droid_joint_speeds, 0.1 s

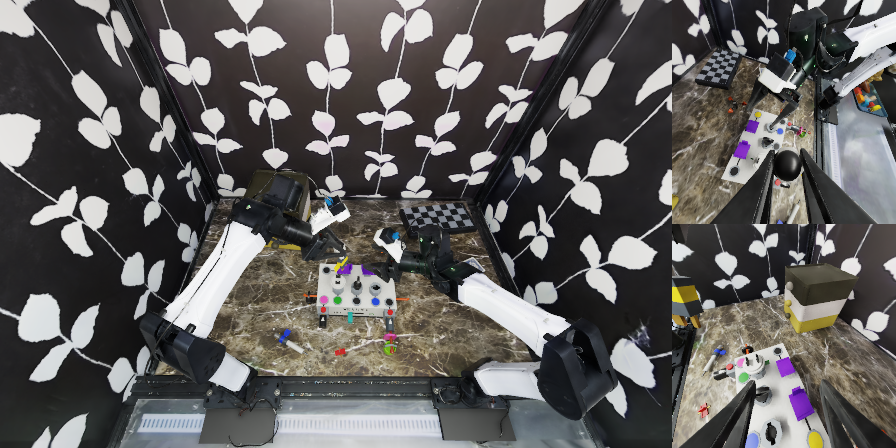R joints 28 76 49 -1 -35 -19, 303 -42 225, 38 84 -39, 91 -41 2, 66. L joints -25 87 97 -68 47 33, 256 54 335, 1 -82 -57, -95 -19 25, 27. Camera -118 68 886, 63 -1 -77, 0 -100 1

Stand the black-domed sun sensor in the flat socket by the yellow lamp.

[-0.04, 0.58, 0.76, -1.05, 0.07, -0.78, 0.34, 0.00, 0.01, 0.01, -0.01, 0.00, 0.00, 0.82]
